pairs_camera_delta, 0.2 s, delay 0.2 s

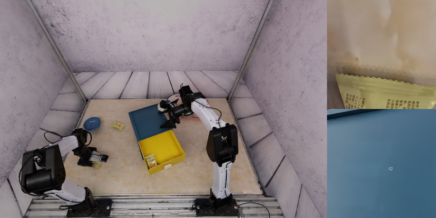R -10 55 825, -85 41 33, -13 -77 63, 86. L -406 310 893, 8 66 74, -13 75 -65, 38. Camera 892, -1 -66 -75

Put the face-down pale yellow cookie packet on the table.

R: position x=+7 y=+20 z=+21 rotation rx=-3.8 ry=+3.9 rz=-1.9 | L: position x=+0 y=-2 z=+0 rotation rx=+0.3 ry=-0.1 rz=+0.1 grip=+25
